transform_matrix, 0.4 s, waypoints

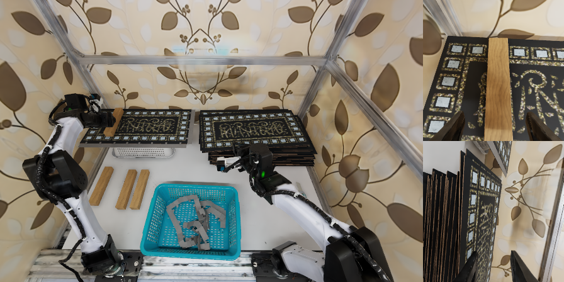R 379 -153 223, 87 35 -35, 33 13 93, 35. L 561 465 206, 71 4 -70, 5 -100 -1, 65. Camera -56 -58 798, 64 1 -77, 1 -100 -1
right matrix: -0.375 0.330 0.866 0.379 0.927 0.131 0.351 -0.153 0.002 0.935 -0.355 0.223; gripper: 0.035
left matrix: 0.703 0.055 0.710 0.561 0.035 -0.998 0.043 0.465 0.711 -0.005 -0.703 0.206; gripper: 0.065

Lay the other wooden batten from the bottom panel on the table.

right matrix: -0.374 0.330 0.867 0.379 0.928 0.130 0.350 -0.152 0.003 0.935 -0.355 0.223; gripper: 0.034
left matrix: 0.712 0.043 0.701 0.562 0.035 -0.999 0.026 0.462 0.701 0.006 -0.713 0.153; gripper: 0.066
